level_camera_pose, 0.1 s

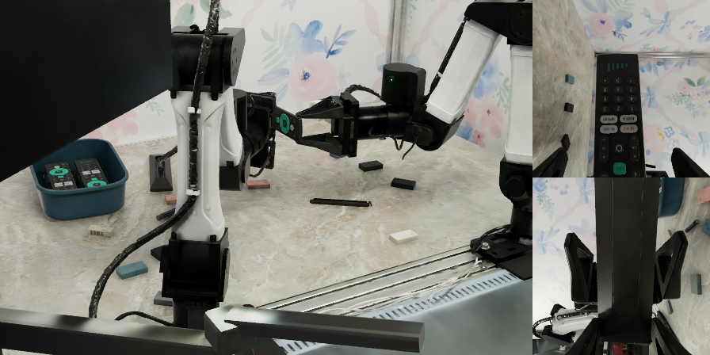R 71 468 1284, -97 1 -23, 1 100 -1, 43. L 12 469 1325, 38 0 92, 0 -100 0, 83. Camera 639, 1 40 92, 100 -1 0
R518617571403501477501600499043 L503617581538500592500400500083

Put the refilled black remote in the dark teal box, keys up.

R518617571403500477500600500032 L504617584537500593500400501084
